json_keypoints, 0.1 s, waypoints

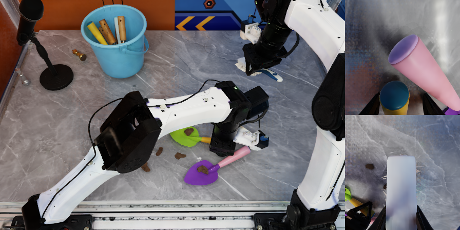R 406 -240 160, 14 4 -99, 32 -95 1, 32. L 235 -150 16, 4 -8 -100, -96 26 -6, 57. Camera -116 4 720, 55 -1 -84, -1 -100 0
{"right": {"points": [388.5, -244.9, 278.6, 397.2, -215.2, 159.8, 413.9, -264.3, 160.1]}, "left": {"points": [229.7, -140.6, 135.3, 197.8, -140.3, 13.3, 272.0, -160.6, 18.2]}}

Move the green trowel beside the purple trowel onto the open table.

{"right": {"points": [387.7, -246.1, 278.9, 401.8, -231.0, 160.2, 408.5, -249.8, 160.3]}, "left": {"points": [231.2, -142.8, 139.2, 200.9, -145.9, 16.8, 275.5, -166.1, 23.4]}}
